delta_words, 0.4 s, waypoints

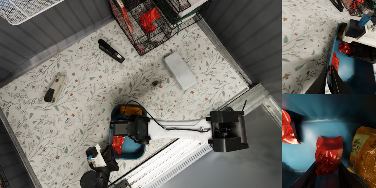R -29 749 -36, -16 99 0, 6 1 100, 43. L -140 705 -133, 7 66 75, 93 -31 19, 9. Camera 774, 0 99 16, 100 0 0

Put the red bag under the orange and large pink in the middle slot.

R right 7 up 19 away 1 tipright 2 close 5 L tipaway 0 close 4
